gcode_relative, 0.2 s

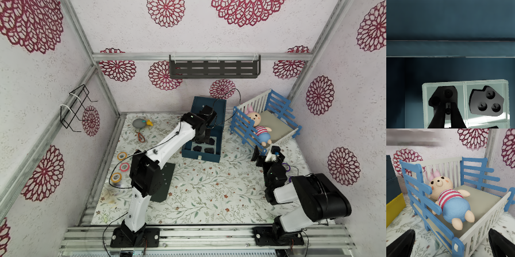R 357 -311 143, 99 -15 -4, -15 -99 -1, 94. L 402 23 181, 42 -8 -90, -19 -98 0, 6. Camera -116 62 882, 64 -1 -77, -1 -100 0

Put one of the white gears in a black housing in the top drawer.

T2 G91 G1 X0.0 Y-0.1 Z1.0 A-0.1 B0.3 C0.0 S20.9
